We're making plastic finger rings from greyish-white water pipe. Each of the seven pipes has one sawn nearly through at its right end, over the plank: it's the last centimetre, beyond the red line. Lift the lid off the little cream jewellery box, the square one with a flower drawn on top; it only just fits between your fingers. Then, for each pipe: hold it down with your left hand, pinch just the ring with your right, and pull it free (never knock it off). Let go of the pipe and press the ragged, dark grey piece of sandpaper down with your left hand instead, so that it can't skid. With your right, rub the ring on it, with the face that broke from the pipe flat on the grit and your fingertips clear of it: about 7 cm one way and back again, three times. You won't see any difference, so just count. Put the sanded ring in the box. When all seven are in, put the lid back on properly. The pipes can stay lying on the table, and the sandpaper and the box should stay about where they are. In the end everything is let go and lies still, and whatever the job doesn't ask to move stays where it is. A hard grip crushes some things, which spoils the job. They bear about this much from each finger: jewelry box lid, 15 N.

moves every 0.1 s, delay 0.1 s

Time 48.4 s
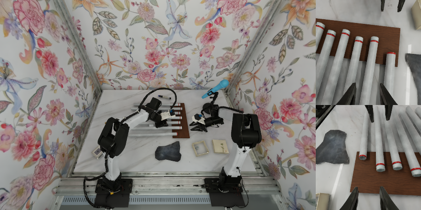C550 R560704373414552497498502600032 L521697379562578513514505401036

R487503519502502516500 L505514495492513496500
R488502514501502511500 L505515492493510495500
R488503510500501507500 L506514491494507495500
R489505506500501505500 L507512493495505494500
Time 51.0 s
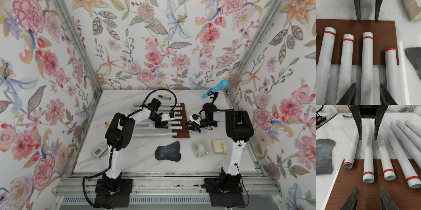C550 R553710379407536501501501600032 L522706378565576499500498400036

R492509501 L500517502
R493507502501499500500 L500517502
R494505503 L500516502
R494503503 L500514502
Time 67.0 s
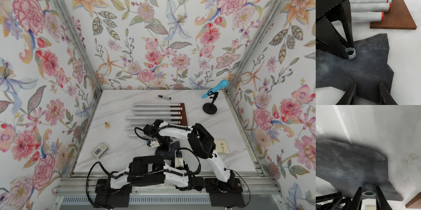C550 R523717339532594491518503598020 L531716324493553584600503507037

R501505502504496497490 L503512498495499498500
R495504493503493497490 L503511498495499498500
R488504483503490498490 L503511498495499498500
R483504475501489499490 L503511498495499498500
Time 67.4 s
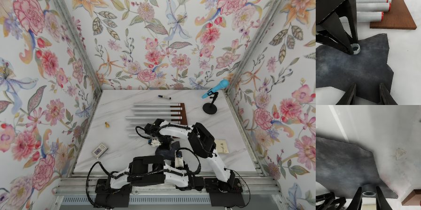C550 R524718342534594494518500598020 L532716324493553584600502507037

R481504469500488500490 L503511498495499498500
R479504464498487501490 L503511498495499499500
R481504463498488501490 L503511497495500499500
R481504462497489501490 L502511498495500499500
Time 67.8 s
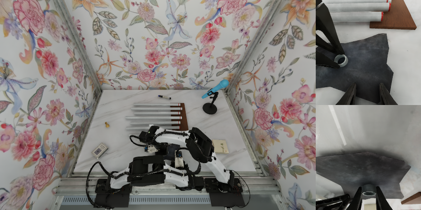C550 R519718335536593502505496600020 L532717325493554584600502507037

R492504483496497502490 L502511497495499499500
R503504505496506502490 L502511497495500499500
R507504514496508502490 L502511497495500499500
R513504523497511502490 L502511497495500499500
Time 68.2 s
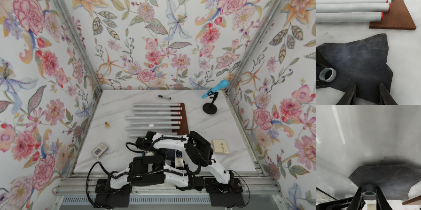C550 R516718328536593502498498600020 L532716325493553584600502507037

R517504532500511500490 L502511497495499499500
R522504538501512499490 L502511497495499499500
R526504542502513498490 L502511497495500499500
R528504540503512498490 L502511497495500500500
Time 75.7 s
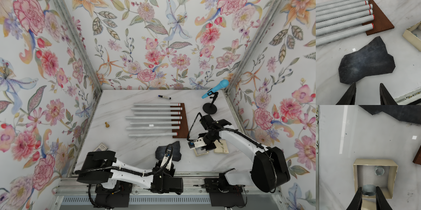C550 R572704337488599498476499597020 L518698317525557578594504467037

R499524503500499499490 L511498524495519501500
R498522504 L514498523495521501500
R498520504 L516496522495523501500
R499514504 L517496521495524500500
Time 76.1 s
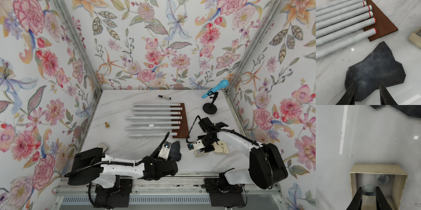C550 R572711336488599497476500597020 L515697329530561573590507457037

R499509503 L518495520496524499500
R499505502501499499514 L518495519496524499500
R500504501500500499508 L518494519496525498500
R501495499499500499506 L518493519496524497500
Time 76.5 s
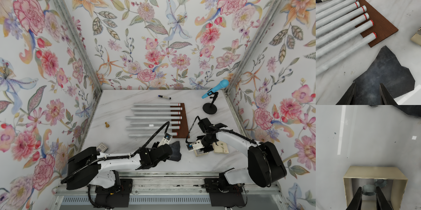C550 R572713338488599499476498597021 L515697338537565566583508445037

R501485498 L520490519497524496500
R501474498 L523488519498524496500
R500463500 L525487521498524495500
R498463507500500503500 L524488522498524495500
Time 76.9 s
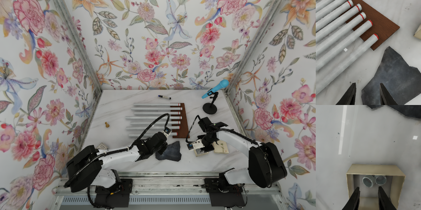C550 R572709338488599498476499597028 L514698347544571555573508432037

R497468511498501507500 L522489522498523495500
R494477518495502513500 L522490521498523495500
R490483524494503518500 L520492520498523495500
R486488530494502522505 L518495520498523496500
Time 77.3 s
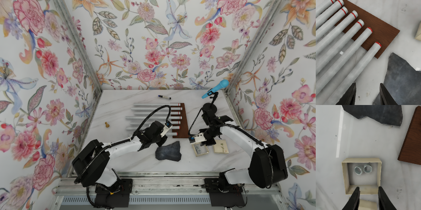C550 R571700344480598500480496598028 L516697356551572546562507422037

R483488533495502525505 L516497520498523496500
R480489536496502527500 L516497521497523496500
R479489538497502529500 L516496521497523496500
R478491540497503530500 L515496522497523496500
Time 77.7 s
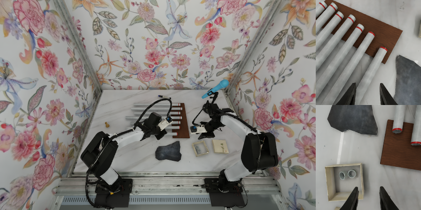C550 R569699353462592496485498599032 L517698364555574538551506414037

R479491542498503530500 L514497521497523496500
R479493544499503530500 L512499520496523497500
R480493544499504531500 L511499520496523497500
R481495543499504531500 L510499520496523497500
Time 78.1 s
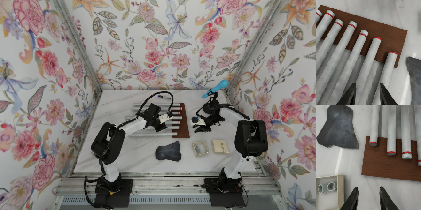C550 R565699366439579495490499599032 L518698375559576527536505407037

R482497543499505530500 L509500519495523497500
R483499541499505529500 L509502517494522497500
R483500539499505528500 L508503514494521497500
R487497528499503521500 L507503504494516496500
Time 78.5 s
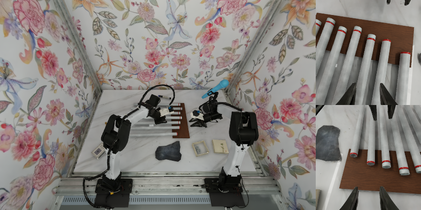C550 R561702379420560496495500600032 L519699385560578516520504402037

R488499524499503518500 L506505500494514495500
R488501521499503515500 L507506499494512495500
R489504519499503514500 L508505503495511494500
R489508513498502510500 L507508501495508494500
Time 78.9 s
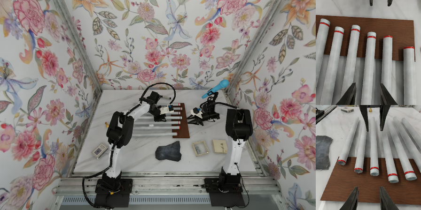C550 R557704387410544499498499600032 L519701389560580506507502400037

R489507509498501507500 L507508497495505493500
R490505506499501505500 L508507496495504493500
R490506504498501504500 L509506497496503492500
R489509501497500503500 L508508497496503492500
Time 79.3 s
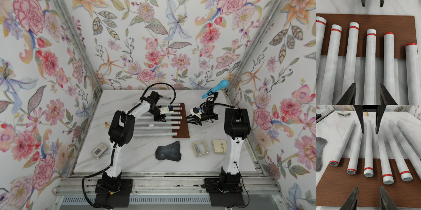C550 R557706390408540501500498600032 L519703390559581503504501400037

R488511498496500503500 L508510497496503492500
R489512497496500503500 L508511497496503493500
R491511497495500503500 L508510498496502493500
R493508498496500503500 L508508498496502493500
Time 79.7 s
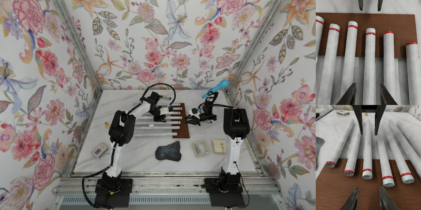C550 R555708390408539502501497600032 L519704390559581502503501400037

R494505498496500503500 L508506497496502493500
R494504498496500503500 L508506497496502493500
R494504497495499502500 L508506497496502493500
R494504496495499502500 L508506497496502493500
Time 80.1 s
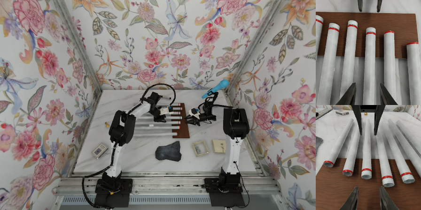C550 R554709391408539503501496600032 L519705390559581502503501400037

R495503497496499502500 L507505497496502493500
R497500498497500502500 L505501497497501494500
R499498500 L504497499499501496500
L503496500
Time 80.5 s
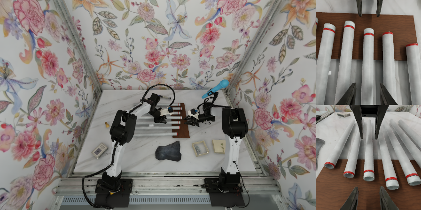C550 R553710390407537500500500600032 L520707389563578499501498400037

L502496500
L501497500
L500498501
hold
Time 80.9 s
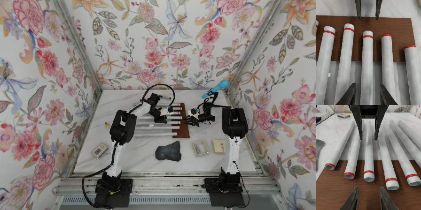C550 R553710390407536500501501600032 L521707389564576498501497400037

L500498501
L500498501
L500498501
hold
L500498501
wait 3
R498503501 L500503501
R495506500 L500508502
R492509500 L500513502
R490512500 L500517502
R491513498 L499520500
R491511498 L498524498
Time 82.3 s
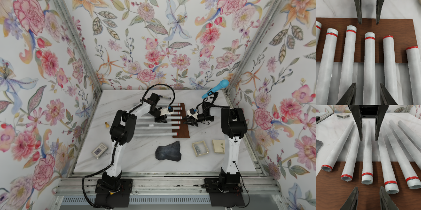C550 R551711390407536500501500600032 L521706390565576500501500400037

R492509498 L498526496
R491507498 L498525497
R493506498 L498521497
R493505498 L498517497
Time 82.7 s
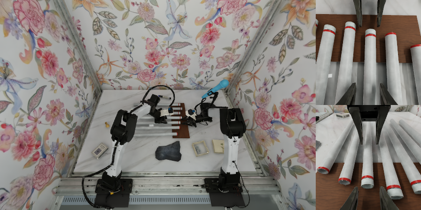C550 R548713390407536500501501600032 L521710390565576500501500400037

R493505499 L498515496
R494505498 L497515496
R496504498 L497515496
R498503498 L497515495497501501500
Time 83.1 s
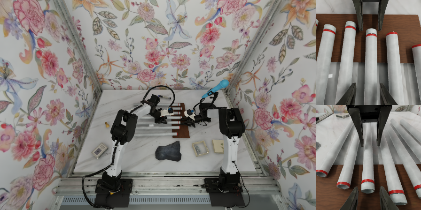C550 R547713390407536500501502600032 L522710390565576501501500400037

R499503499 L498513496
R499503498 L498509497
R499503498 L499503499
R499502498
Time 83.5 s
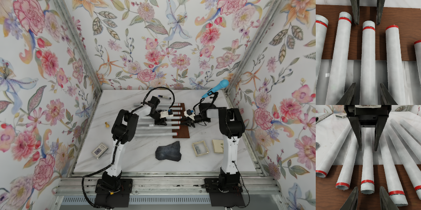C550 R546714390407536500501502600032 L521714389564577498501497400037

L500497501
L500498501
L500498501
L500498501
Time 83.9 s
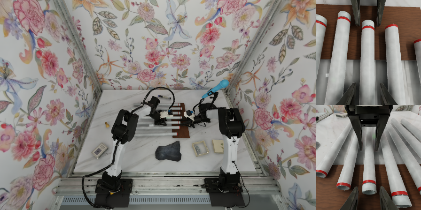C550 R546714389407536500501502600032 L521714389564577498500497400037

L501498501
L501498501
L501498500
L501498500
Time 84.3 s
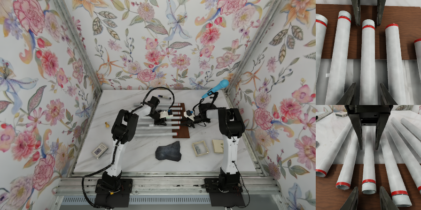C550 R546715389407536500501502600032 L521714389564577498500497400037

R500498500 L501498500
R500498500 L501498500
R500497500 L501498500501500500463
R500496501 L500499500501499500463
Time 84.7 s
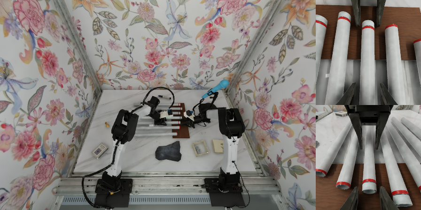C550 R546715389407537500501502600032 L521714389565576498500497400037

R500496501501499500467 L500499500500499500480
R501497501501500500467 L500499500500499500480
R501498501501500500480 L500499500500500500480
R500498501501500500480
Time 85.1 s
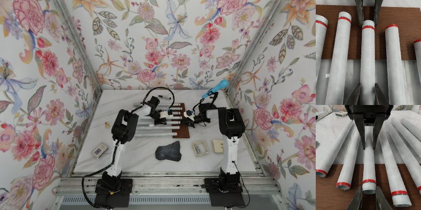C550 R546714389407537500501501600020 L521714389565576498500497400021

R500498501501500500480
R504497501
R508497501 L499499500
R512497501 L498499500
R514496501 L497499500
R518496501 L497499501
R522497502 L495500501
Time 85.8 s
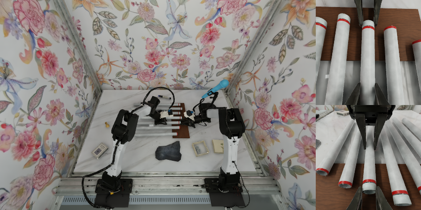C550 R547714389407537499499500600020 L521714389565576497499497400021

R523494502499501499490 L494501501
R524490502499502496490 L494503502500498503490
R521485502498503493490 L492504502500498504514
R514481500498502490490 L493504501500498504511
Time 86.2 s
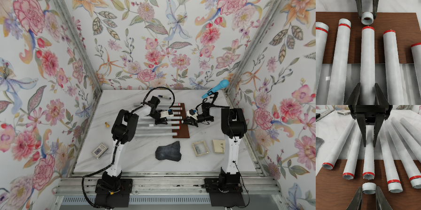C550 R552711389408539500500501600020 L522713389567575498499498400022

R507475501499501488490 L495497500500498503509
R506475503499501486490 L495490500499499503500
R503478503497501484490 L495479500499499503500
R500482503495502483490 L496468501
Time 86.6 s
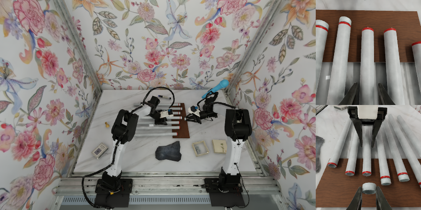C550 R555703391413550503502498600020 L522713389566575497499497400032

R498485503493503482490 L496462503
R498486503493503482490 L496461502
R499488503493504481490 L492462498502495501500
R499489502494504480490 L488465496502491501500
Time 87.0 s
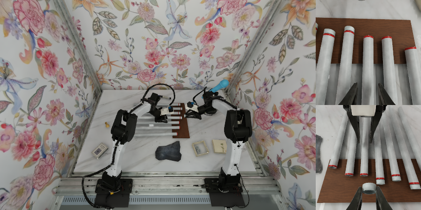C550 R554696393423563502502499600020 L522706390566575497499497400032

R499491498494505480490 L483468492502486501500
R499492496494505479490 L481472492503482500500
R499495492494505479490 L480476490504478500505
R500496490495505479490 L481476491505476499505
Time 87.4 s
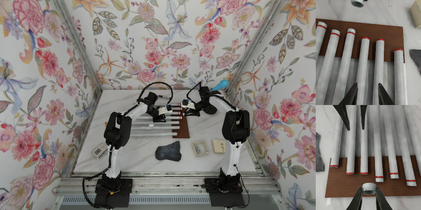C550 R552693393434575502504501600020 L518698386566575503508497400032

R501500485496505478490 L483475490506473498500
R501501482496505478490 L485474489508472498500
R500503479497505478490 L488477484508470498500
R499506476497506478490 L491478481508470497500
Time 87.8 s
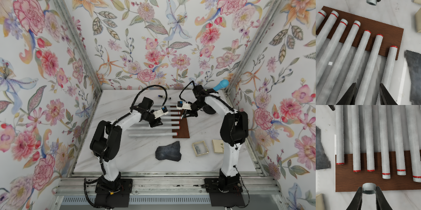C550 R550692389451587500506503600020 L511694378564575519530498405036

R499510472497506478490 L495481477508468497500
R499514468497506478490 L496483476508467496500
R502512479498506483490 L497486489507474497500
R501511481498506484490 L498489490507474497500
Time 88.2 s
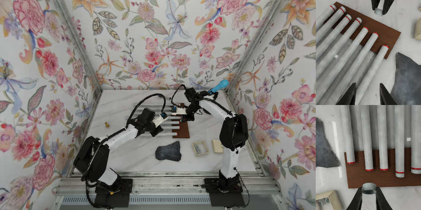C550 R546693379469595499508503600020 L510690365557573536552502415036

R498511480499506484490 L499492487507472497500
R499510481498505485490 L499496483506475498500
R495510477498504485490 L502493479506475497500
R495509478499505485490 L501493483507472496500
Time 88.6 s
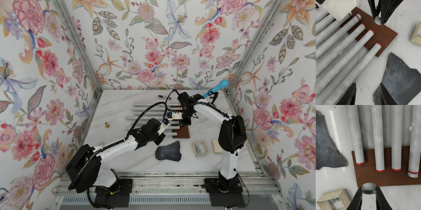C550 R543695371484599499510503599020 L513690354550572548567503426036

R496509479499505485490 L500496482507472497500
R495510478498505484490 L502499479507472497500
R495511478498506484490 L501500481508470496500
R496512481498506485490 L500503482507471497500
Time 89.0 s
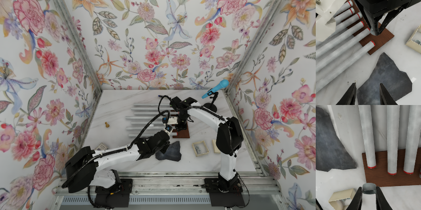C550 R539696364497600498512502599020 L518690343543569559579504438036

R493515483498505484490 L501509482507470499500
R492518484498505483490 L503510483507468499500
R493518486498505484490 L505503487508470498500
R492520483498505484490 L508501487509470496500
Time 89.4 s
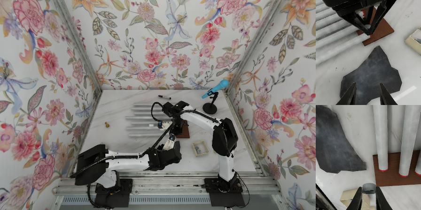C550 R534698357509600498514501599020 L522696332530568567589505455036

R492521483498505484490 L508503488510469496500
R494520487499505486490 L504503492510473497500
R494522486498504486490 L503507492510474498500
R495521486499504486490 L500506495510474499500
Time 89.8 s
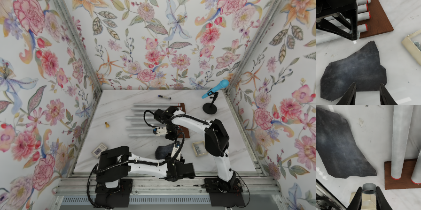C550 R530702351519598496515501599020 L529701325516566573597503476036

R495520489499504487490 L502504497511477500500
R497520488499503488490 L498505499511481501500
R500518490499503489490 L493504502510485502500
R502517492499503490490 L493502505510487503500
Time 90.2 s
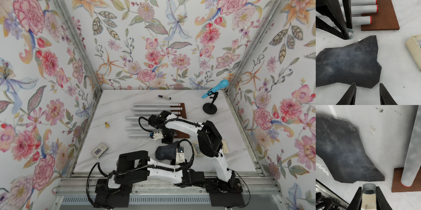C550 R526706346527596495517500599020 L534706322503565576600499497036

R501515494499502491490 L495501505510490503500
R502514497499502492490 L495497505509493504500
R504514499499501493490 L493497506509496504500
R505515500499501494490 L493496508509498505500
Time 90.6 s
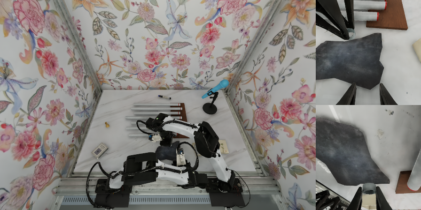C550 R525708344530595495519500598020 L534709322496564577600498507036

R506517500499501494490 L493498509509500505500
R505519500499501494490 L493501510509500506500
R506520500499501494490 L494501510508501505500
R506520500499500494490 L493500509508501506500
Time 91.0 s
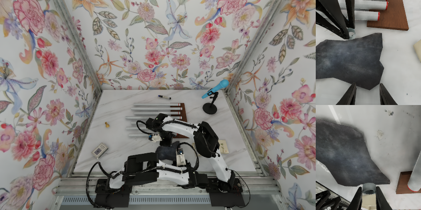C550 R525709344530595495519500598020 L534710322495564577600497509036

R506518500499500495490 L492499509508501506500
R505516500499500495490 L492497509508501507500
R505515500499500495490 L491497509508501507500
R505514500499500495490 L491497509508501507500
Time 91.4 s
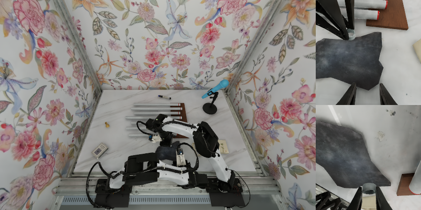C550 R525710344530595494520499598020 L535711322496564577600496509036

R505514500499500495490 L491497509508501507500
R505513500499500495490 L492497508507501507500
R504508500499500496490 L493497506506500506500
R502503500 L495496504504500504500
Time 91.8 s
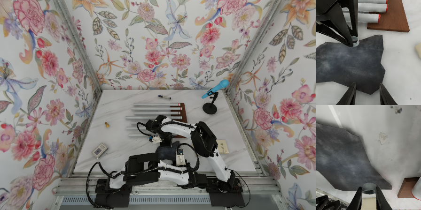C550 R526713344534594493519500598020 L534711323494560580600499508036

L497497502502500502500
R500498500 L500497500
R500498500
R500498500
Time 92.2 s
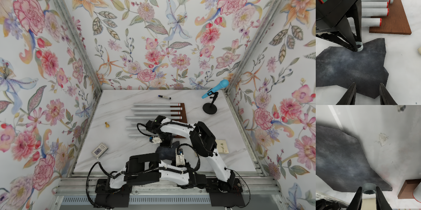C550 R526714344535593494519500598020 L532710324492557582600502508036

R500498500
R500498500 L502499499
R500498500 L502499499
L502499499
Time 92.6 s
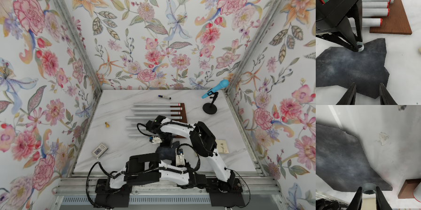C550 R526714344535593493519500598020 L532710324492557582600502508036

L502499499
L502499499
L502499499
hold
R500502500 L502499499
R499505500
R499506500
R499508500
R499508500
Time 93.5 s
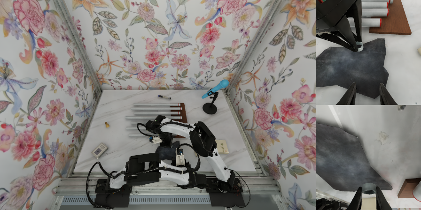C550 R526714344535593493519500598020 L532710324492557582600502508036

R499507500
R499507500
R499506500
R500506500
R500506500
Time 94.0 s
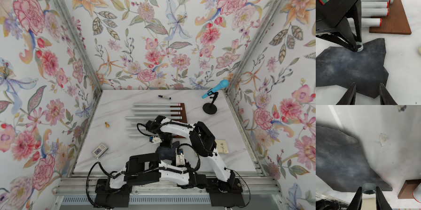C550 R526714344535593493519500598020 L532710324492558581600502508036

R500506499
R500504499
R500502500
hold
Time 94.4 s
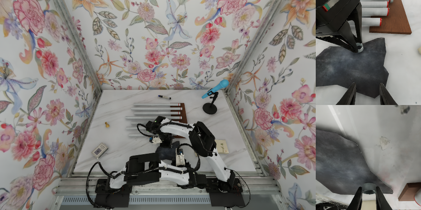C550 R526716344535593493519500598020 L532710324492558581600502508036

hold
hold
R500501499 L500507501
R500502499 L501514502
R500504500 L500520502
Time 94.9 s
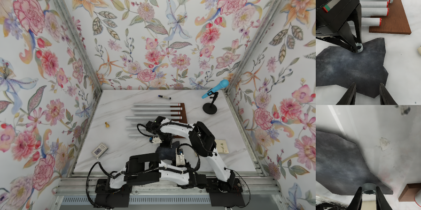C550 R526716344535593493519500598020 L533710324493558581600501508036

R500506500 L497525502
R500506500 L494530501500500504500
R500506500 L492533500500500505500
R494504492500497501490 L491528500500500505500
